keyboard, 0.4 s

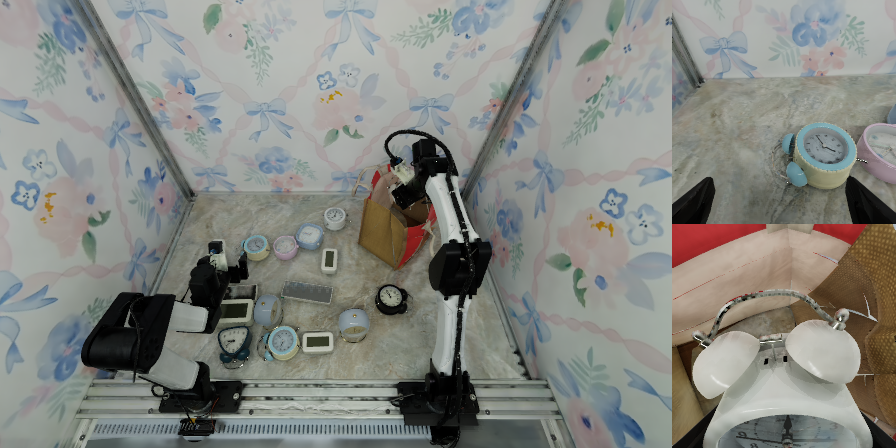R 235 671 656, -3 88 48, 84 -24 49, 78. L -338 779 497, -2 27 96, 100 4 1, 92. Camera 884, 0 78 63, 100 0 0

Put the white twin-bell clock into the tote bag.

R> a8 f55 s11 k9 q1 l1 x42
